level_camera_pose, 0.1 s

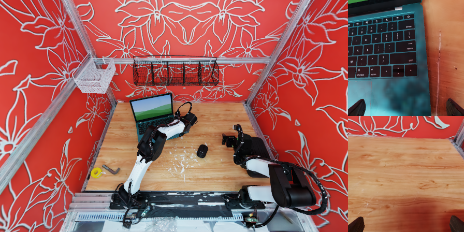R 370 775 495, 5 42 90, 100 -6 -3, 96. L 11 831 584, -29 79 55, 95 18 24, 96. Camera 870, 0 76 65, 100 0 0
R592694374505542590600494497096 L503708396471579555595518524096

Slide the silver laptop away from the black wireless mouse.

L502708396468578554594521525096
